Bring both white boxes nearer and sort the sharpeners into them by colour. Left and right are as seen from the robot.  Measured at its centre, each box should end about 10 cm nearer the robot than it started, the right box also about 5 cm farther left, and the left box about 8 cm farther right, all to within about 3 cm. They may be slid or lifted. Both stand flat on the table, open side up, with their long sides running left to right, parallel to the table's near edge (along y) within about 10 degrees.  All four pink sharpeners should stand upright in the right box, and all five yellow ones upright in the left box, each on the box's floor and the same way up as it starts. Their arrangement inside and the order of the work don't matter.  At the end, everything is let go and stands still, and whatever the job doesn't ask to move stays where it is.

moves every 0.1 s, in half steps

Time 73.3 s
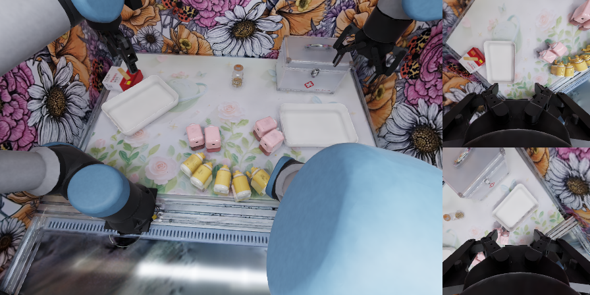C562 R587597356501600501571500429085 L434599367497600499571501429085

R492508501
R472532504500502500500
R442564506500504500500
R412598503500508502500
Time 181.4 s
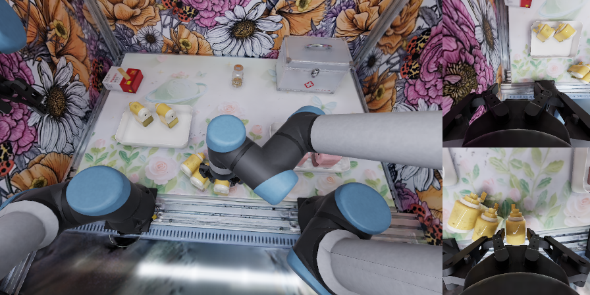C562 R502657302499600501598501481052 L382602328500600500600500493085

R500504500
hold
hold
hold
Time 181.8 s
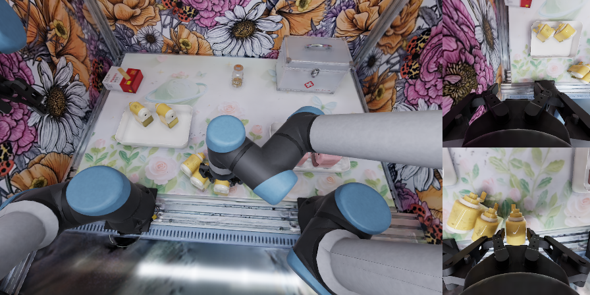C562 R502657302500600500598501481052 L382602328500600500600500493085

R500498500498498498460
R500496500498498498460
R500494500500500500460
R500488500500502500460
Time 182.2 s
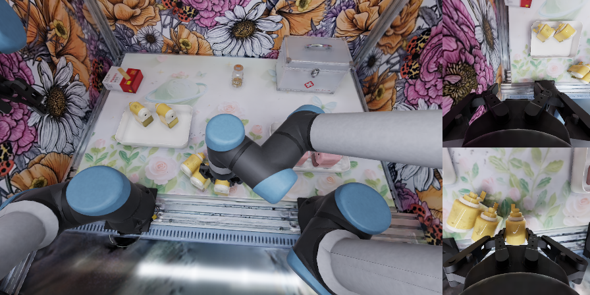C562 R503657302500600500598500482045 L382602328500600500600500493085

R498476502500500500460
R498464502500500500460
R498438502
R498420502
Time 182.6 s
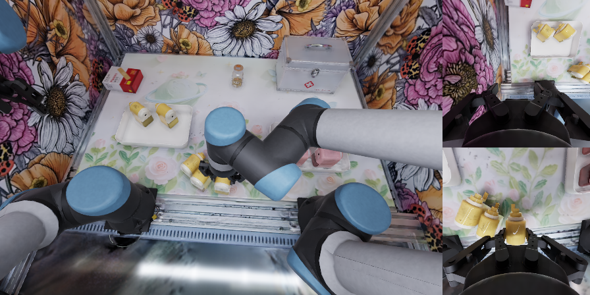C562 R503652302501600499598499482045 L382602328500600500600500493085

R498404504
R496406504
R464410525502484502490
R431414543502468502490
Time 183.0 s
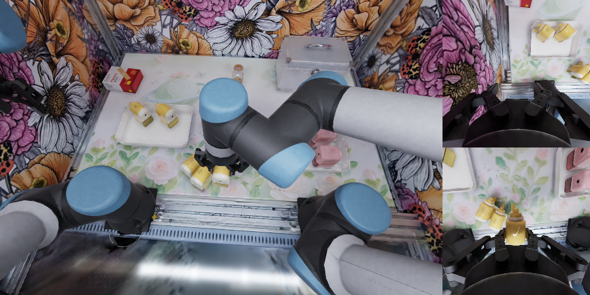C562 R500633304500600500599500487045 L382602328500600500600500493085

R441446537500472502490
R475476516500488500490
hold
R498496502
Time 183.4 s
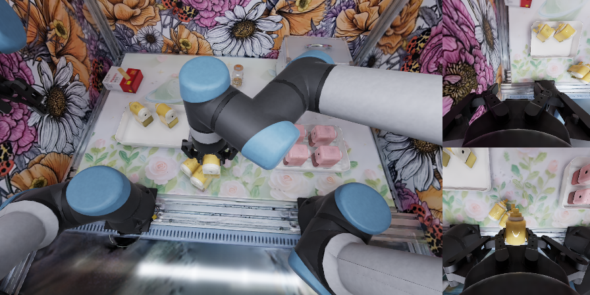C562 R495629307500600500600499496045 L382602328500600500600500493085

R498496502
R498496500
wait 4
R492496507
R472486522500494500490
R441476545500486500490
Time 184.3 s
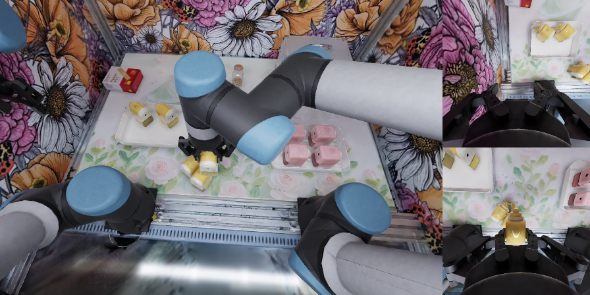C562 R491627310500600500600500498045 L382602328500600500600500493085

R411468565500478500490
R384466583500474500490
R363472594500470500490
R347482604500468500490
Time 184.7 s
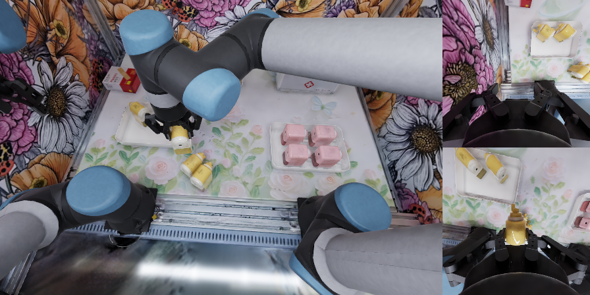C562 R469621326500600500599500515045 L382602328500600500600500493085

R339498604500466500490
R335514603500464500490
R339532594500464498490
R350544583498468498490
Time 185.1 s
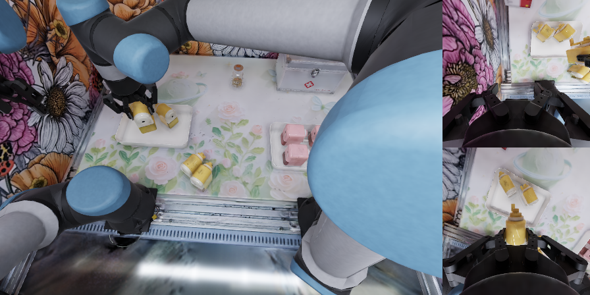C562 R439623344500600500593500536045 L382602328500600500600500493085

R369550570498472498490
R392550554498476500490
R419544538500480500490
R449532522500488500490
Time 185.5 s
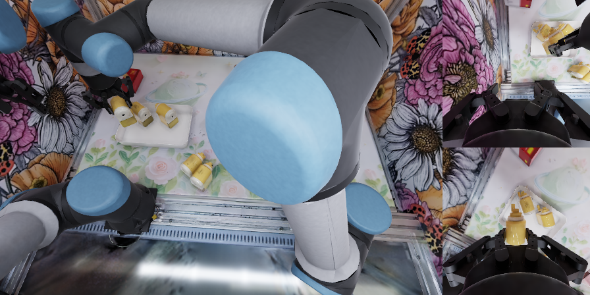C562 R421630354500600500587500549045 L382602328500600500600500493085

R479518510
R496508500
R500506498
R500506498
R500504498
R500504498
R500504500
hold
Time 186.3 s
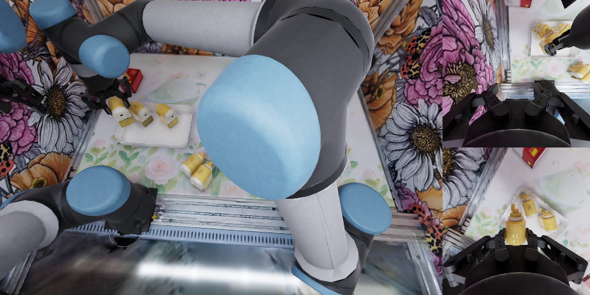C562 R419632355500600500586500550045 L382602328500600500600500493085

hold
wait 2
R500512500
R500524500
R500534500
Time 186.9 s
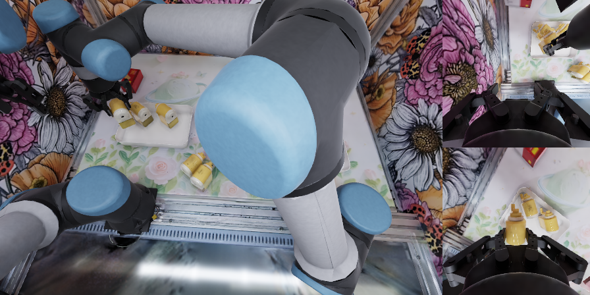C562 R419634355500600500586500550045 L382602328500600500600500493085

R500534500
R502534498
R502534498500502500490
R502536498
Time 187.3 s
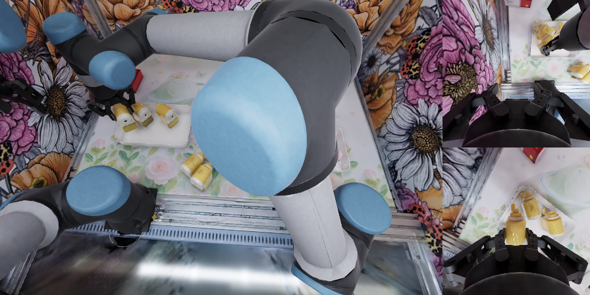C562 R419640355500600500587500550045 L382602328500600500600500493085

R500534500
R500524498
R500522498
R502524498
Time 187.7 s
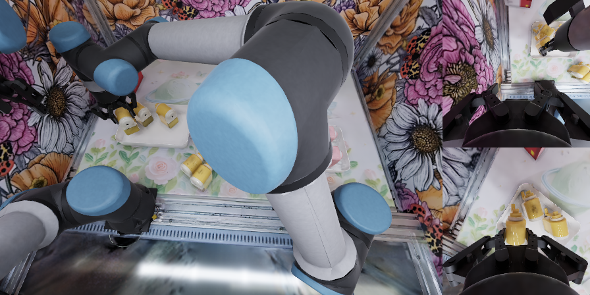C562 R419645355500600500587500550045 L382602328500600500600500493085

R502528500
R502524500500502498490
R500520500
R502518498
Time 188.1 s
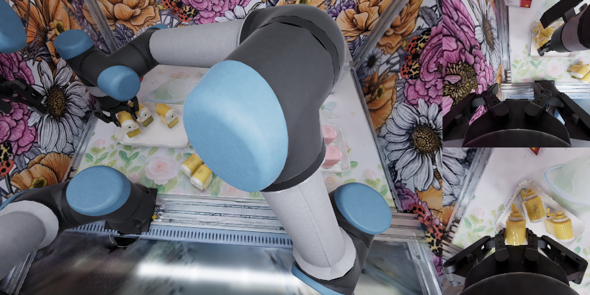C562 R419649355500600500587500549045 L382602328500600500600500493085

R500516500
R502516500
R500516500
R502514500
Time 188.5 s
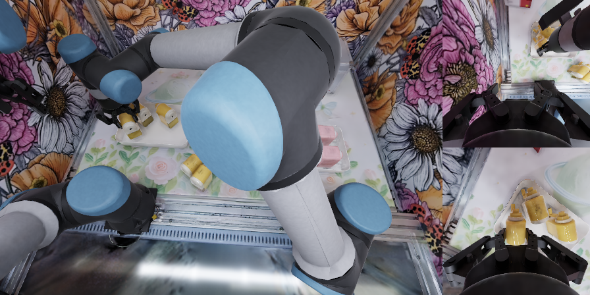C562 R419651355500600500587500549045 L382602328500600500600500493085

R500512500
R502510500
R502510500
R502508500
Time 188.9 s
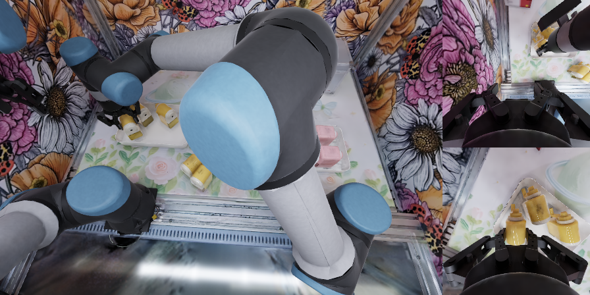C562 R419653355500600500587500549045 L382602328500600500600500493085

R500508500
R500508500
R502508500
R502508500
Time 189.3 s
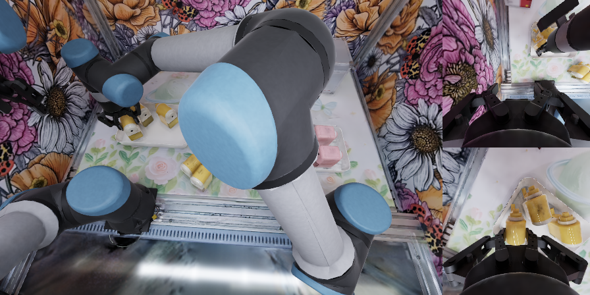C562 R419654355500600500587500549045 L382602328500600500600500493085

R502508500500502500490
R500508500
R502506500
R502508500
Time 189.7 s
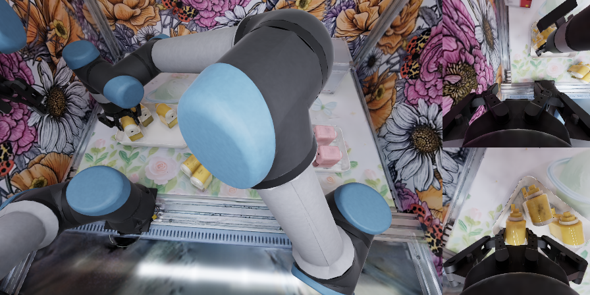C562 R419655355500600500588500548045 L382602328500600500600500493085

R502506500
R500506500
R502506500
R502506500
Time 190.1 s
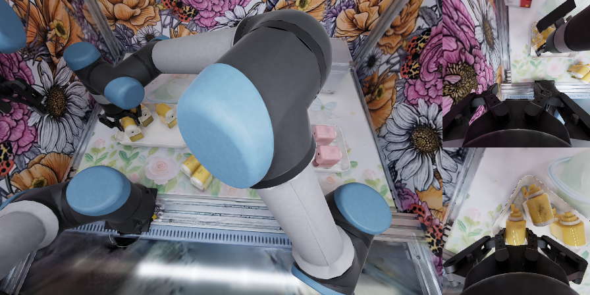C562 R419656355500600500588500548045 L382602328500600500600500493085

R502504500
hold
hold
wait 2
R500500500500500500514
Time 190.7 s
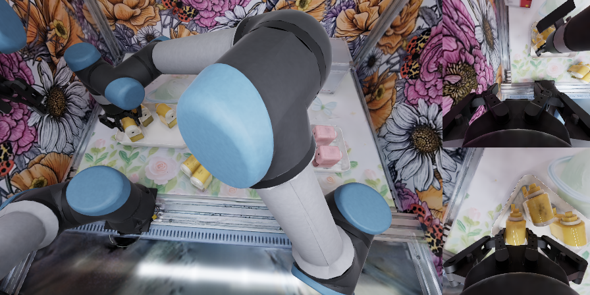C562 R419657355500600500588500548045 L382602328500600500600500493085

R500500500500500500512
R500496500500500500512
R500492500500500500509
R500464500
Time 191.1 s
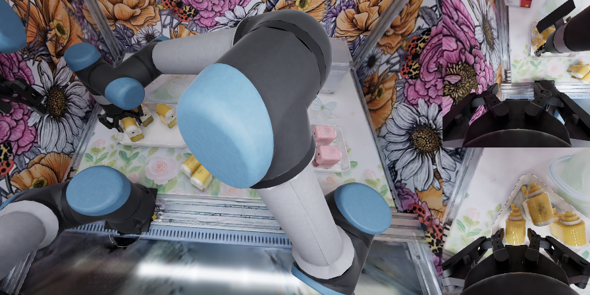C562 R419656354501600500588500548056 L382602328500600500600500493085

R498436502
R526414476500516502500
R556412450500532502500
R549438456500528502500
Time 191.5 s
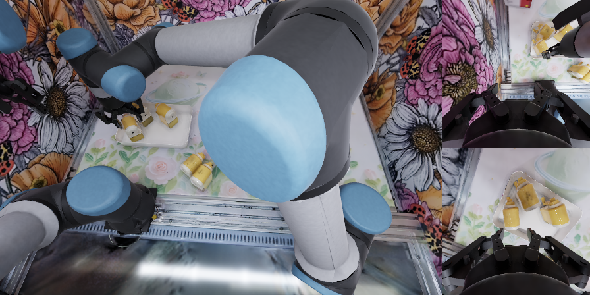C562 R425644349501600499593500538056 L382602328500600500600500493085

R517468483502512502500
R496490500
R498492500
R500492498
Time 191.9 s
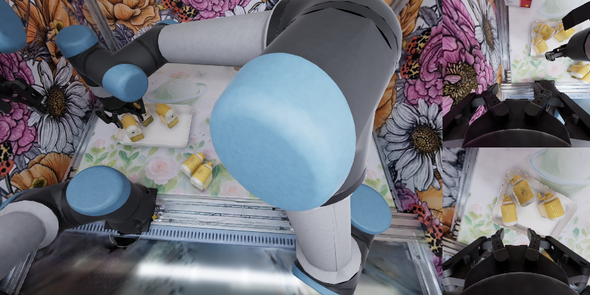C562 R426642348500600500594500535056 L382602328500600500600500493085

R498492498
R498494498
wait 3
R504498496500502500500
R515496485500510500500
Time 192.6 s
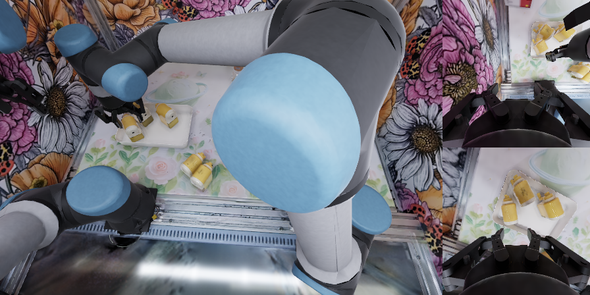C562 R427641348500600500594500534056 L382602328500600500600500493085

R534492465500520500500
R552490448500530500500
R567492433500538500500
R580494420500544500500
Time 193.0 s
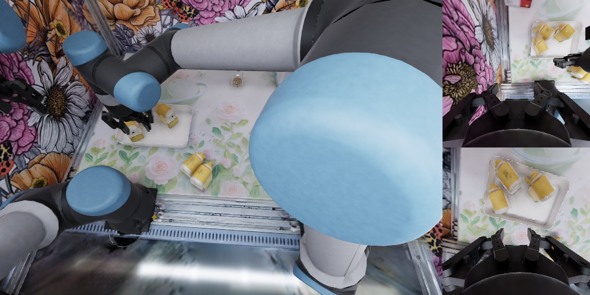C562 R436640338500600500599500515056 L382602328500600500600500493085

R593498409500550500500
R603502404500552500500
R609508402500554500500
R609512404500554500500
